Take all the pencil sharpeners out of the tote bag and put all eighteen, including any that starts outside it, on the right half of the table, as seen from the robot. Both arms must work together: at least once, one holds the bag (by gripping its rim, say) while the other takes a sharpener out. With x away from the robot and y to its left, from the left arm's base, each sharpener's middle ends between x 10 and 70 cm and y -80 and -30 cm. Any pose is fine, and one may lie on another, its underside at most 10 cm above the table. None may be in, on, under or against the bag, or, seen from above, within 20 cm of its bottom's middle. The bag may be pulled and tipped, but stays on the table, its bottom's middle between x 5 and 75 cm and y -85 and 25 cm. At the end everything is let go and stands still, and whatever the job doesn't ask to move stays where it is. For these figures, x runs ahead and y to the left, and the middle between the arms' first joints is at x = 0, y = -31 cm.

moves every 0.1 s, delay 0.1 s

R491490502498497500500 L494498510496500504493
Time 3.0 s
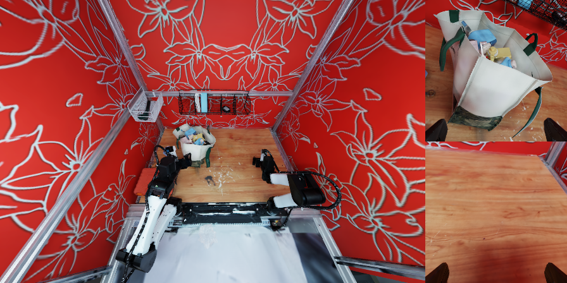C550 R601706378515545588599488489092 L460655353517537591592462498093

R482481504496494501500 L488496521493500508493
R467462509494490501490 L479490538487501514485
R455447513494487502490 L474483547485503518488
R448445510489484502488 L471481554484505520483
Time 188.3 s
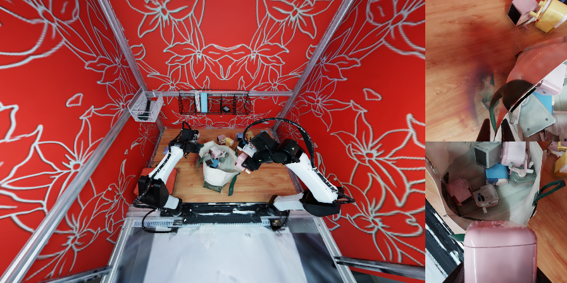C550 R552644334465588532565499576059 L479672378529581551594487469010

R500487501504503505490
R499486501504502505490
R499486501505501505490
R499487500505500504490
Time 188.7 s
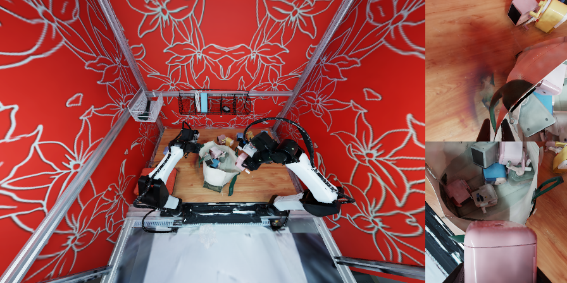C550 R552644334466588532568500574059 L479672378529581551594487469010

R498487501505500504490
R498489502504500504490
R497494502502499502490
R497498501
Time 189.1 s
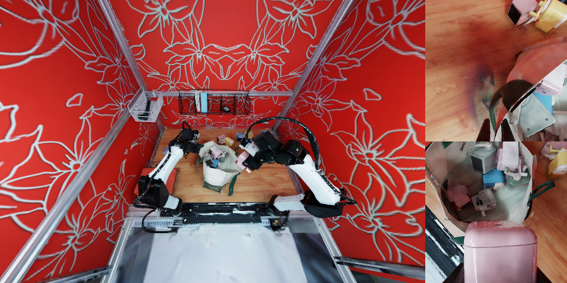C550 R552641334463586536569499573059 L479672378529581551594487469010

R498500500
R498502500
R498503500
R499503500
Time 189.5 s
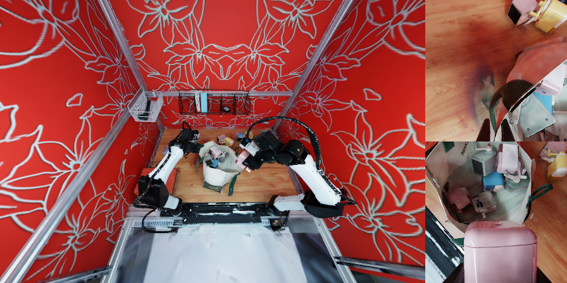C550 R552640335462585537569499573059 L479672378529581551594487469010

R499503500
R499503500
R499502500
hold
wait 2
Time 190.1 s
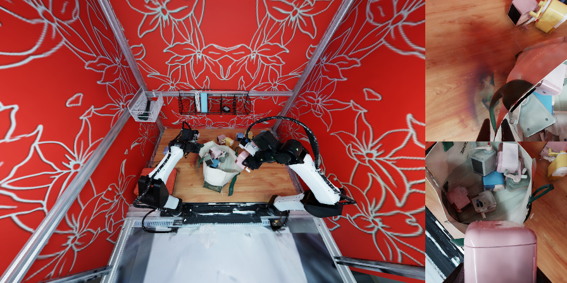C550 R552641335463586536569499573059 L479672378529581551594487469010

hold
R511500509500506500490
R521501518500511500490
R538501532499520500490
R549502541499526500490
R555510545497528499490
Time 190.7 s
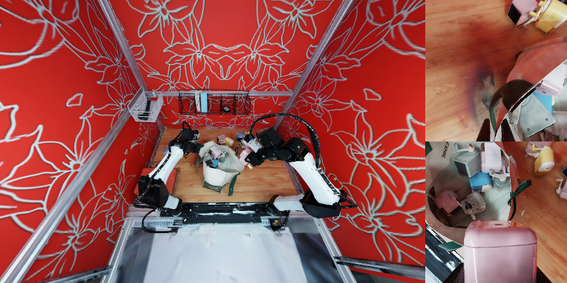C550 R559641341468586541578499562059 L479672378529581551594487469010

R555517546496528499490
R553529546494525499490
R550538545492523499490
R546547543491520499490
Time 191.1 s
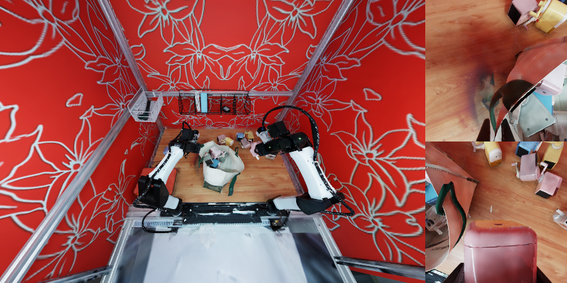C550 R578646356485588545594499534059 L479672378529581551594487469010

R543550542491518500490
R542552541491517500490
R542552541492517500490
R537551537493515500490
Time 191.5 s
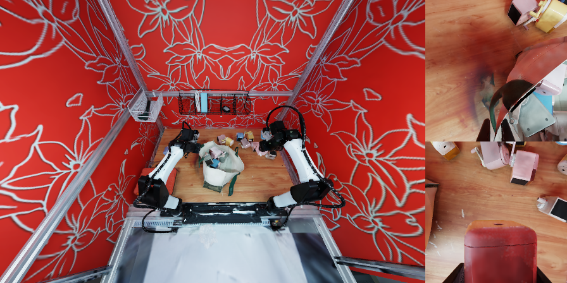C550 R592662369496593536599499512059 L479672378529581551594487469010

R533551533494514500490
R524549525496511500490
R518549521498509500490
R511547514499506500490
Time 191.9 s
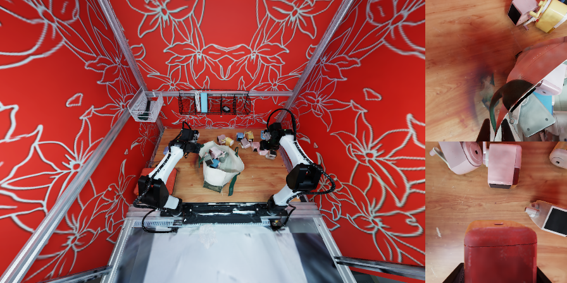C550 R601679379500595530600500501059 L479672378529581551594487469010

R507543512500505500490
R506535510501504500490
R506528508501504500490
R506524506501504500490
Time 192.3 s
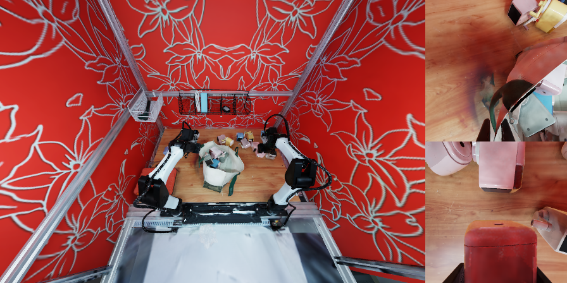C550 R602691383500596529600500500059 L479672378529581551594487469010

R506524504500504500490
R506526503499504500490
R505527502498504500490
R505520500498504500522
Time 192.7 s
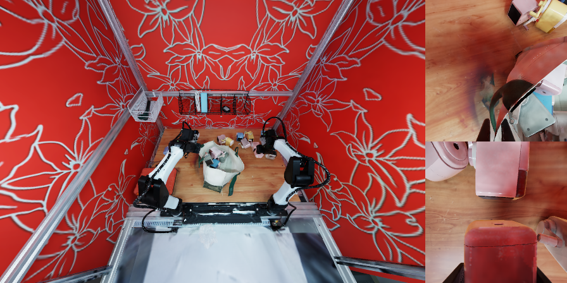C550 R602697385500595531600500500059 L479672378529581551594487469010

R505513497498503500522
R505508496498503500520
R505508493497503500500
R505509490496503500500
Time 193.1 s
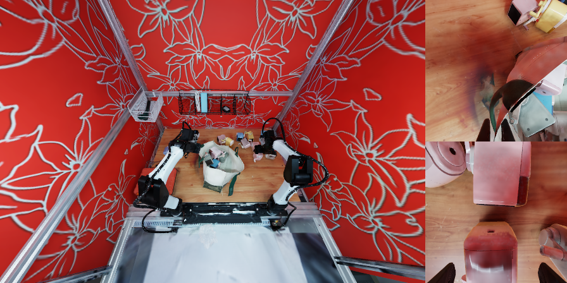C550 R602699387500594533600500500079 L479672378529581551594487469010

R505509489495503500500
R505495488495503500500
R504479488496503500500
R502459486497502500500
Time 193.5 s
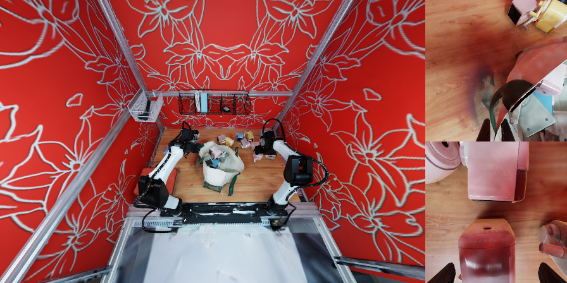C550 R603700385501595530600500498080 L479672378529581551594487469010

R501440487
R493426480501498500500
R484421471501495501500
R468428461500489501500
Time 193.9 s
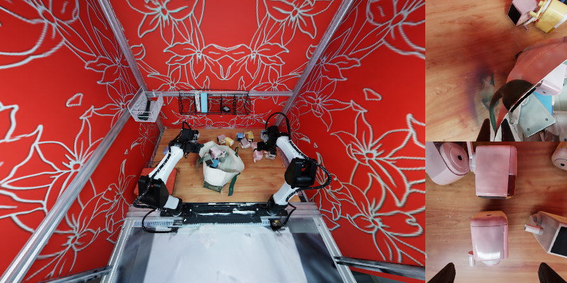C550 R603685384501595532600500497080 L479672378529581551594487469010

R453437456500484501500
R442446453501479501500
R441450454502478501500
R441453455503477501500
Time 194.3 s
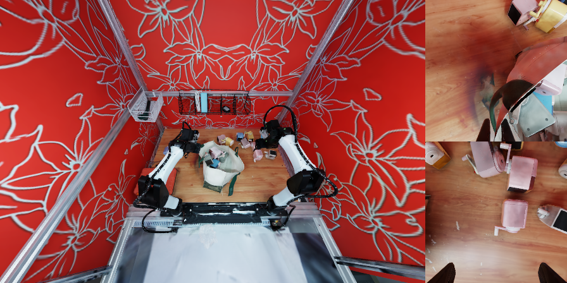C550 R589665375496593536599499513080 L479672378529581551594487469010

R440455457504476502500
R437462455503475502500
R437467455503475502500
R435475454502474502500
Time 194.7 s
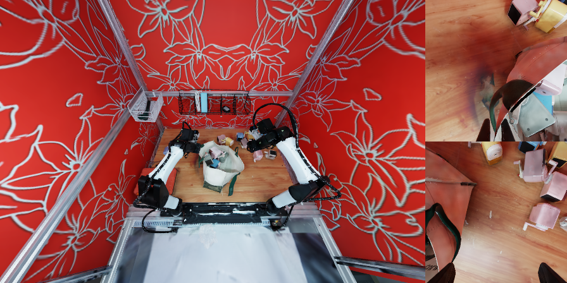C550 R568652364485591538592499540080 L479672378529581551594487469010

R436481454502474502500
R437485456502474502500
R437488459502475502500
R445491467501479502500
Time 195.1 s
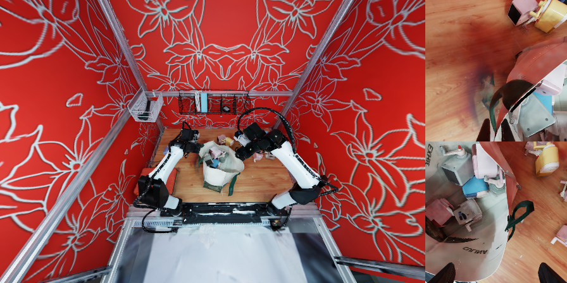C550 R546647350471590534575499566080 L479672378529581551594487469010

R452494473500482501500
R472496484500489501500
R486496490500494501500
R497496495
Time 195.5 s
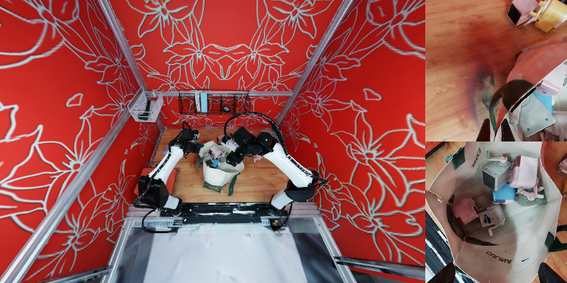C550 R533646343465589529562499578080 L479672378529581551594487469010

R498495496
R499495496
R499495496
R499496496
R499497496
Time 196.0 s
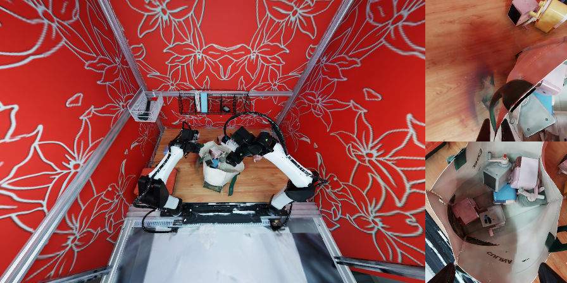C550 R533646343465589529562499578080 L479672378529581551594487469010

R499498497
R499499498
hold
hold
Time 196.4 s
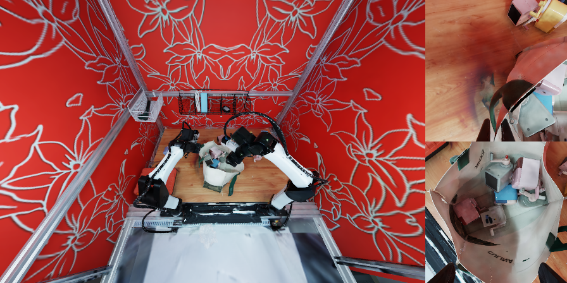C550 R532645342464589529561499579080 L479672378529581551594487469010

hold
R494510505501494501506
R489520511501488503506
R481536521505478506500
R475543529508470510500
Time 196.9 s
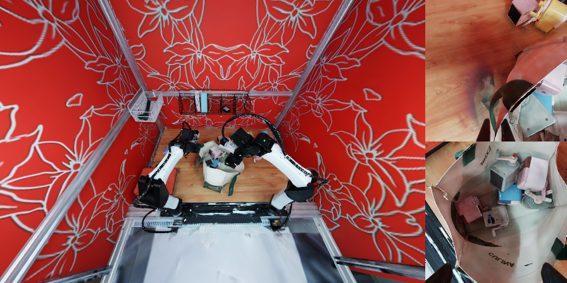C550 R531648342463589526557500582085 L479672378529581551594487469010

R468542534517463515500
R461536535523458519500
R460530532531456520500
R461523531536457520500
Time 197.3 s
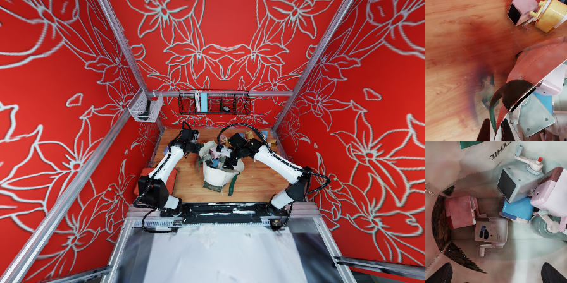C550 R525670351450586515525497597085 L479672378529581551594487469010

R464520529541459516500
R467517527544462514500
R470516525547465509500
R474518523548469505500
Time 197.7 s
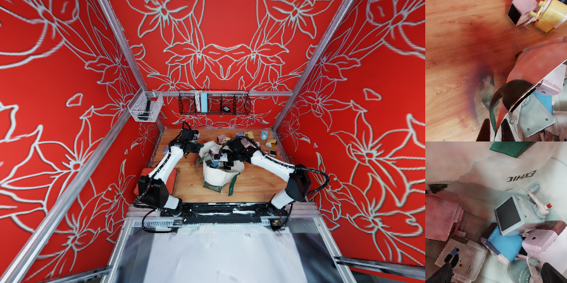C550 R517680357434573518488466593085 L479672378529581551594487469010

R477517520549473501500
R480515518549476498500
R482511515545481497500
R486508515540485497500
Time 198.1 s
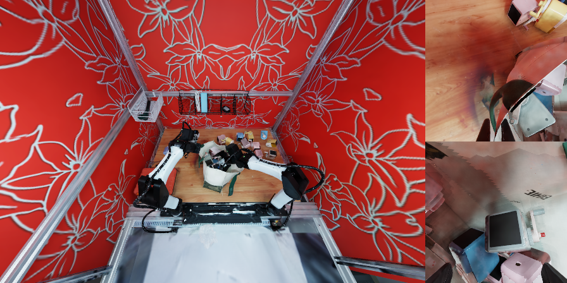C550 R512687361427564525466435568085 L479672378529581551594487469010

R492504513528491498500
R496502510517496499500
R498501508509499500500
R500504506505501500500
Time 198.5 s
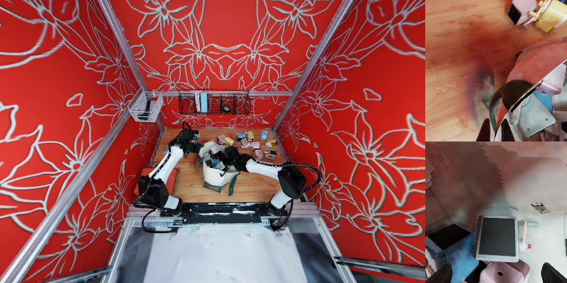C550 R508687364424557533457419540085 L479672378529581551594487469010

R501506504
R501507503
R501507502
R501505501
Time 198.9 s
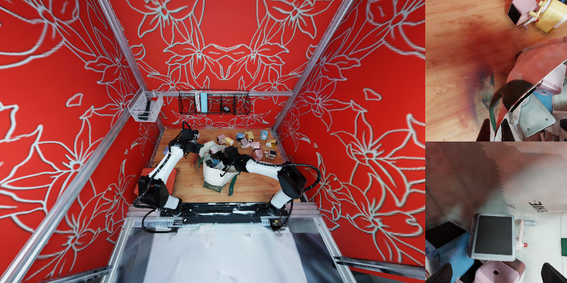C550 R508687364424555535457418537085 L479672378529581551594487469010

R501502501
hold
hold
hold
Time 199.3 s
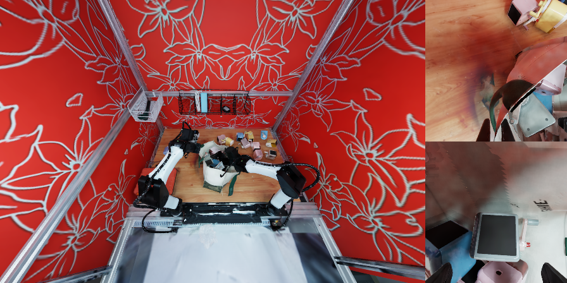C550 R508688365425555536457418537085 L479672378529581551594487469010

hold
R492505503
R484509507
R478512510
R475507513
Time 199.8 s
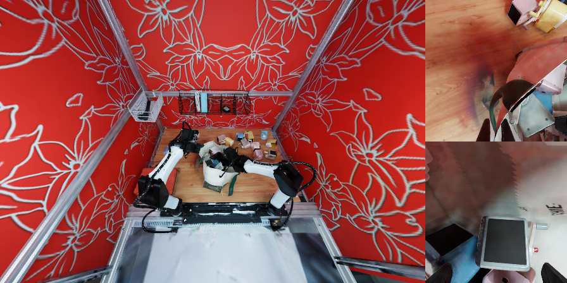C550 R507691365425557535456419538085 L479672378529581551594487469010

R476502514501501503500
R479507513
R487509508
R494509503497502499500
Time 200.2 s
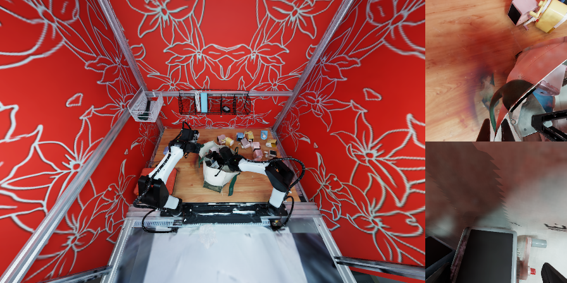C550 R498693369423553535458416535085 L479672378529581551594487469010

R499508501497502498500
R500508501497501497500
R500508500497501497500
R500508500497501497500
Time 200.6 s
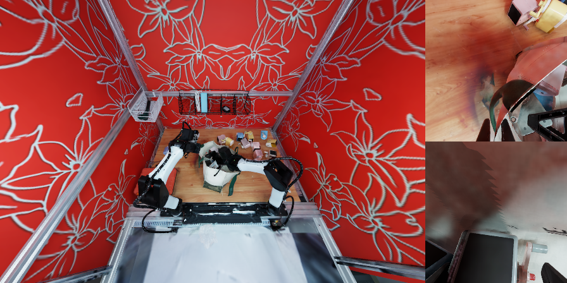C550 R498693369423553536459416535085 L479672378529581551594487469010

R500508500497501498500
R501508499497501498500
R502508498498500498500
R502508498
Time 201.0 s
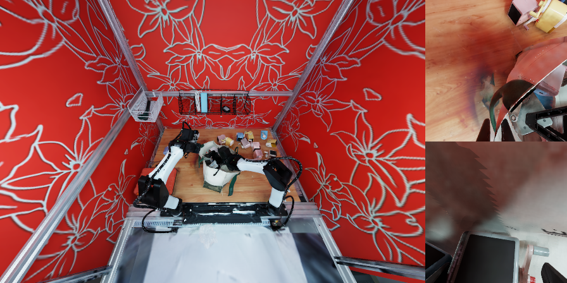C550 R497693370423553536459417537085 L479672378529581551594487469010

R502507498
R502507498498500498460
R502507498498500498460
R500500500500500500460
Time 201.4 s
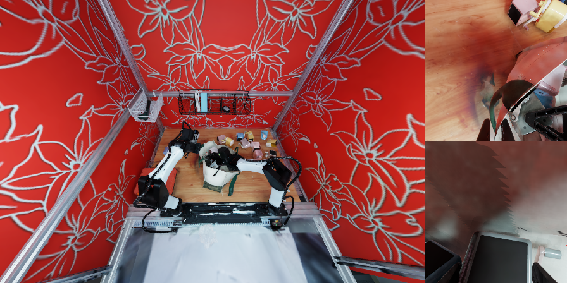C550 R498695369425556535457418539064 L479672378528581551594487469010

R500497501501500501460
R500497501501500500460
R500497501501500500460
R503491498494501503490
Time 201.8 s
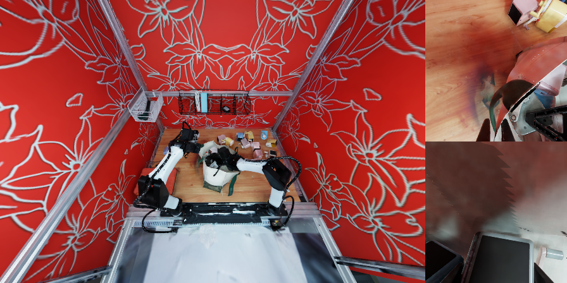C550 R498696369425556535457419539061 L479672378528581552594487469010

R506484496486502505490
R512473492474504508490
R516462486464505511490
R523450481457509512490
R529441478454512512490
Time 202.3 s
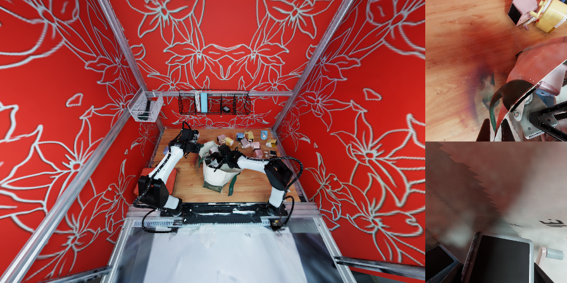C550 R499693367424560524462428558061 L479672378529581551594487469010

R536438473452517509490
R539436470451520506490
R542432467455525503490
R545428465458529500490
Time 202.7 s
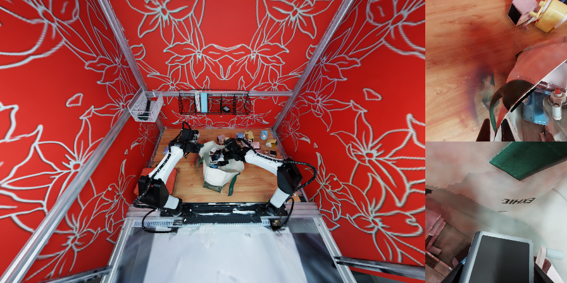C550 R510682362425565511480462590061 L479672378529581551594487469010

R550429462465533497490
R554433461470536494490
R560440462477540490490
R563446463482542488490
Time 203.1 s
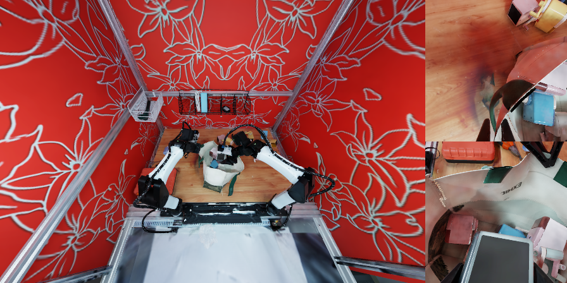C550 R521665353431571510506491599061 L479672378529581551594487469010

R566451463487542488490
R566454462491542489490
R562460466494538491490
R557465471497534493490
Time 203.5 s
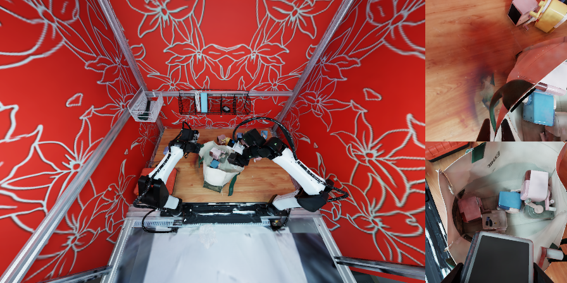C550 R538650343448582524543501590061 L479672378529581551594487469010

R541477481499524496490
R527486489500515498490
R516491494501508500490
R509489497503504502490
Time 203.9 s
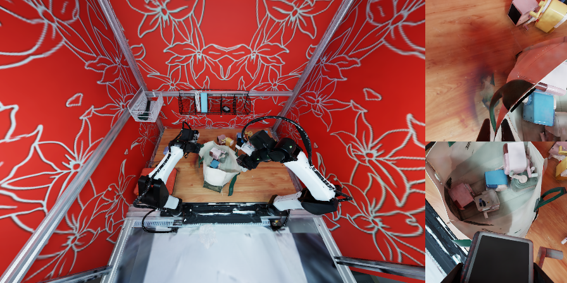C550 R550643335464588531566500575061 L479672378529581551594487469010

R505487498504502504490
R503486498504501505490
R503487498504501505490
R502488498504500504490
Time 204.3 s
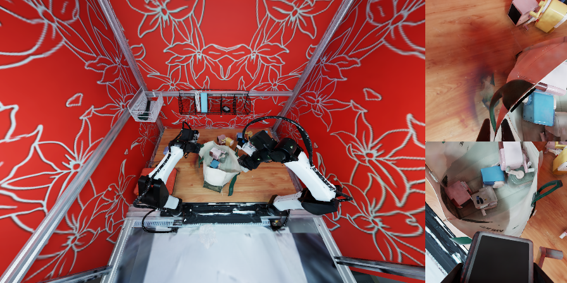C550 R551643335465588532568500574061 L479672378529581551594487469010

R501493500503500503490
R499497502
R497501502
R497501503
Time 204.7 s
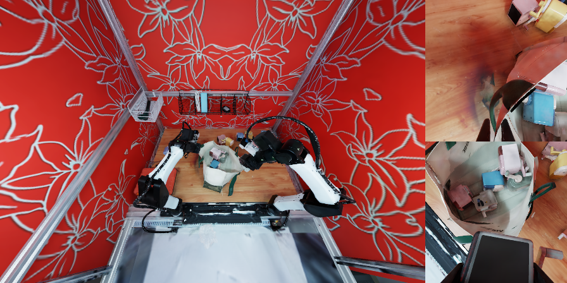C550 R552640334463586535568500573061 L479672378529581551594487469010

R497502502
R498502502
R498502501
R499503501
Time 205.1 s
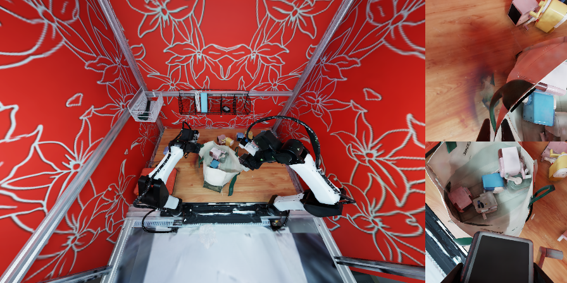C550 R552640334462585536568500573061 L479672378529581551594487469010

R499503501
R500503500
R500503500
R500503500
R500502500
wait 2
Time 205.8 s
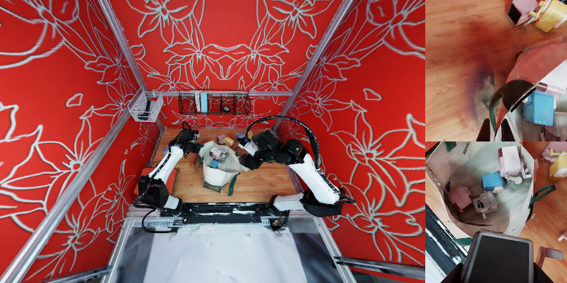C550 R551640335462586535568500573061 L479672378529581551594487469010

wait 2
R507500511500504500490
R514500522500508500490
R524500540499515499490
R530499551499519500490
R533499559501521501490
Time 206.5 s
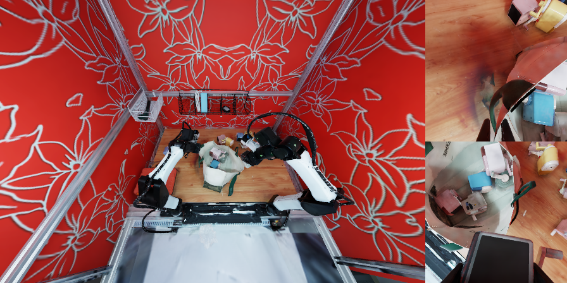C550 R555641340467587538575499567061 L479672378529581551594487469010

R535500560502522501490
R533510558505520503490
R531519558508519504490
R526537550512516505490
